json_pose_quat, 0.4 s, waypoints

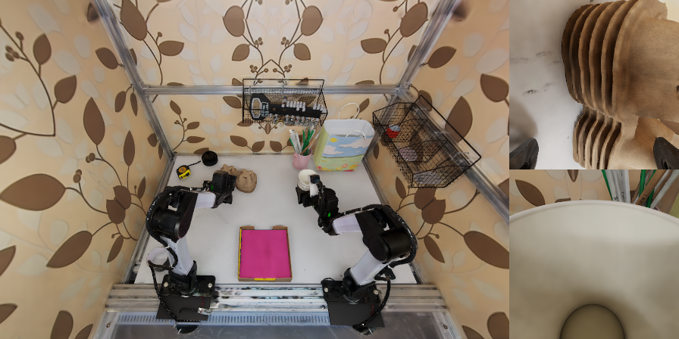R 400 -170 110, 91 29 -29, 31 -95 0, 78. L 436 181 54, 72 -21 -66, 64 -17 75, 90. Camera -174 37 899, 65 3 -76, 4 -100 -1
{"right": {"position": [0.400, -0.170, 0.110], "rotation": [0.092, -0.794, -0.126, -0.587], "gripper": 0.078}, "left": {"position": [0.436, 0.181, 0.054], "rotation": [0.330, 0.726, 0.552, 0.245], "gripper": 0.090}}

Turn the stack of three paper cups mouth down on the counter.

{"right": {"position": [0.383, -0.175, 0.134], "rotation": [0.093, -0.800, -0.129, -0.578], "gripper": 0.076}, "left": {"position": [0.436, 0.181, 0.055], "rotation": [0.330, 0.725, 0.552, 0.245], "gripper": 0.092}}
